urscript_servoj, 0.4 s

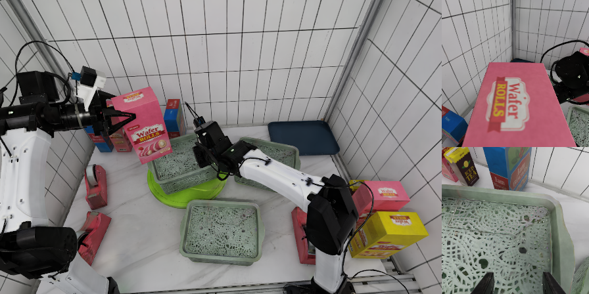R joints 42 108 95 -26 14 10, 422 26 218, 71 32 -63, 42 -91 2, 45. L joints 9 98 120 -63 70 40, 386 209 437, 40 -89 -23, -91 -41 0, 62. Camera -94 -15 818, 66 -2 -75, -6 -100 -2
servoj([0.7376, 1.8913, 1.6537, -0.4615, 0.2482, 0.1824]) # right
rq_move(131) # right
servoj([0.1563, 1.7181, 2.0957, -1.0950, 1.2171, 0.6947]) # left
rq_move(83) # left

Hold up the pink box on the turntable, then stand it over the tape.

servoj([0.7734, 1.7132, 1.4675, -0.4213, 0.5053, 0.3591]) # right
servoj([0.0196, 1.8462, 2.1587, -0.8722, 1.1136, 0.4922]) # left
rq_move(112) # left
